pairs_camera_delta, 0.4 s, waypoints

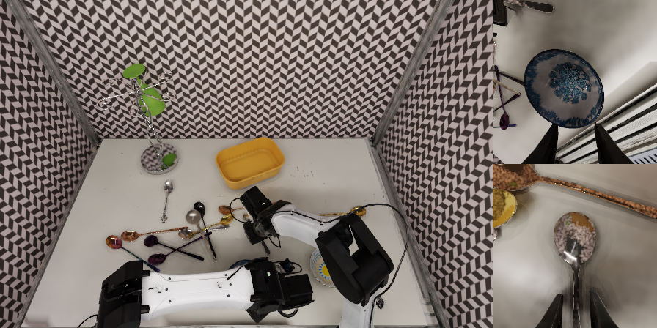R 36 219 942, -13 36 92, 89 -36 27, 27. L 8 329 744, -13 36 92, 60 77 -22, 38. Camera 889, 0 -62 -78

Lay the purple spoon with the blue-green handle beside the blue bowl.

R: position x=-4 y=-13 z=-39 rotation rx=+1.0 ry=-0.5 rz=+0.4 grip=+1 | L: position x=-108 y=-41 z=+17 rotation rx=+2.0 ry=-8.6 rz=-24.6 grip=+1
